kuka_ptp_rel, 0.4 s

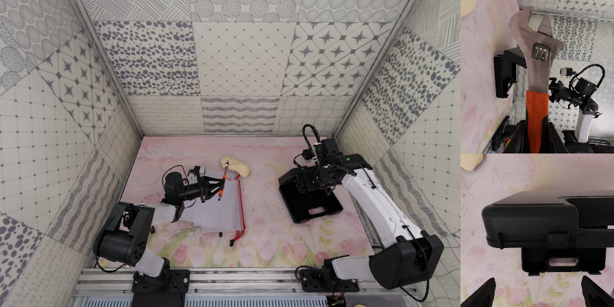R joints 11 78 77 -68 0 -3, 292 -249 202, 32 7 -94, 23 -97 1, 87. L joints -12 89 28 53 59 -88, 305 93 180, 31 -95 -5, 11 -2 99, 26. Camera -117 60 881, 64 -1 -77, 0 -100 0

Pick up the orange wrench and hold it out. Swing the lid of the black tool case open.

R: PTP_REL {A1 0.34, A2 12.21, A3 15.21, A4 -3.27, A5 0.25, A6 0.69}
R: GRIP(79.1)
L: GRIP(0.0)
